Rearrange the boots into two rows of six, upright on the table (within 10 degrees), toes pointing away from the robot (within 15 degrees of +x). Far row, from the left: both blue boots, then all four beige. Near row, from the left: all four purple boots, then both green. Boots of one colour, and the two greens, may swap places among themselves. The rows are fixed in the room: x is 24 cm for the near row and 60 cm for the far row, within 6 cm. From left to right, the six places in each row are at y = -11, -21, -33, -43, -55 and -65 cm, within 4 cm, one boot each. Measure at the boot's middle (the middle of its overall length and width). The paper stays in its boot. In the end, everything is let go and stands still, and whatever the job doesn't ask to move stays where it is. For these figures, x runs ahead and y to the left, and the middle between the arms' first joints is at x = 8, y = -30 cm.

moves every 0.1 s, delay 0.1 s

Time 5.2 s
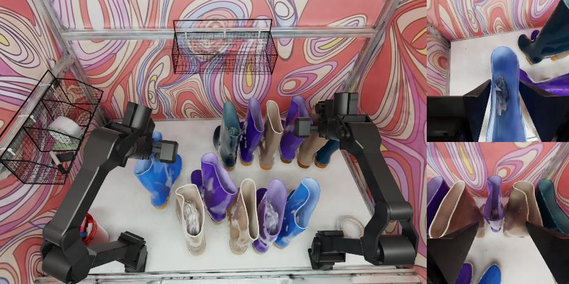C549 R585643397497564576600501504086 L453645369509579561599501483043

L507496561500495500490
L506497561500495500490
L506498562500495500490
L506499562501496500490
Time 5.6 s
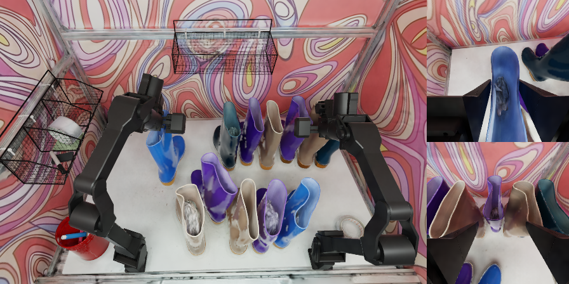C549 R585643397497564576600501504086 L457643394505579561600501490043

L505501559502496500490
L505505557501496500490
L505510548501496500490
L505514540500496499490
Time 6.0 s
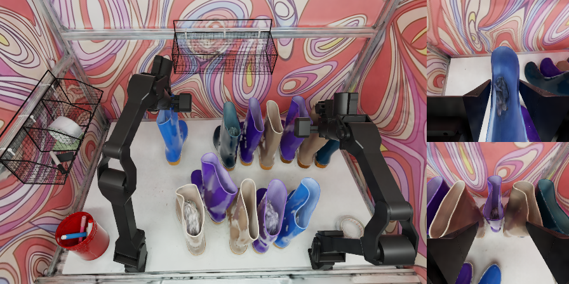C549 R585643397497564576600501504086 L459646417501578562600502496043

L503519527499496500490
L502520519499497500490
L501518509
L500512504499500500490
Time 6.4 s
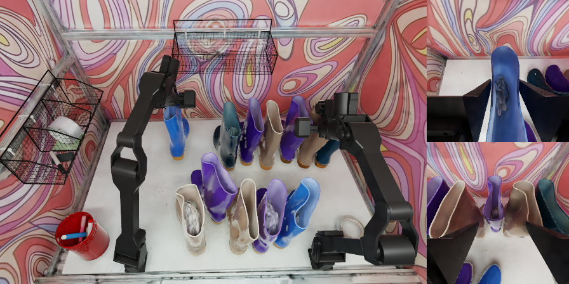C549 R585643397497564576600501504086 L461653428499579561600502500043

L499505500499500500527
L500502500499500500527
L500501500500500500525
L499502499499500501506
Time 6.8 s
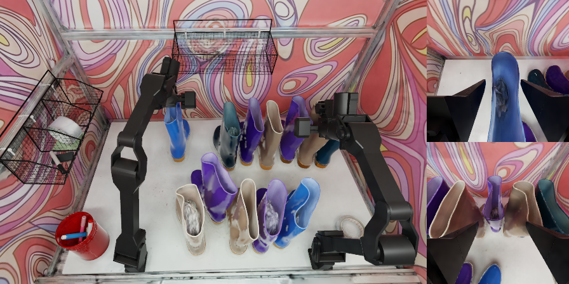C549 R585643397497564576600501504086 L461654428499579562600501501066

L499504499
L499503499
L500502500
hold
